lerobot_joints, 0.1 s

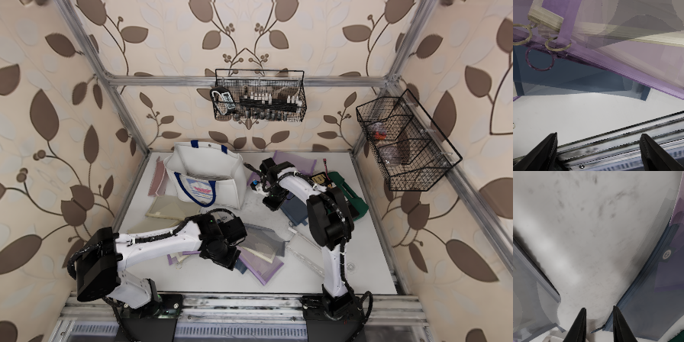R joints 27 118 93 -62 -1 -28, 358 -119 70, 3 4 -100, 82 -57 0, 23. L joints -61 88 62 -62 -1 -40, 134 71 93, 2 -2 -100, -36 -93 1, 76. Camera -122 -57 896, 63 1 -78, 1 -100 -1
{"right_j1.pos": 26.9, "right_j2.pos": 118.0, "right_j3.pos": 92.7, "right_j4.pos": -61.9, "right_j5.pos": -0.9, "right_j6.pos": -28.0, "right_grip.pos": 24, "left_j1.pos": -61.2, "left_j2.pos": 88.5, "left_j3.pos": 61.8, "left_j4.pos": -62.3, "left_j5.pos": -0.7, "left_j6.pos": -39.7, "left_grip.pos": 81}

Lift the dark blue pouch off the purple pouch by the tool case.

{"right_j1.pos": 25.3, "right_j2.pos": 118.3, "right_j3.pos": 94.8, "right_j4.pos": -63.7, "right_j5.pos": 4.8, "right_j6.pos": -17.4, "right_grip.pos": 25, "left_j1.pos": -61.7, "left_j2.pos": 89.7, "left_j3.pos": 57.5, "left_j4.pos": -58.8, "left_j5.pos": -0.3, "left_j6.pos": -40.9, "left_grip.pos": 80}
